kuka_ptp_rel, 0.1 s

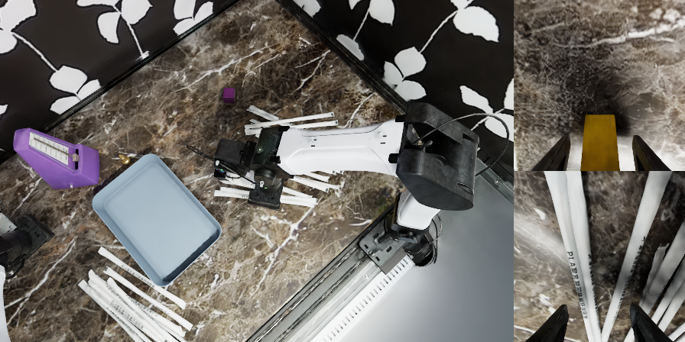R joints 34 104 66 -52 1 -4, 262 -129 29, -1 -1 -100, 61 -79 0, 64. L joints 5 131 101 -38 -2 -2, 523 347 20, 36 4 -93, 11 -99 0, 58. Camera 138 13 781, 22 -20 -96, -65 -76 0

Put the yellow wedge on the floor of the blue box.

R: GRIP(63.7)
L: GRIP(53.9)
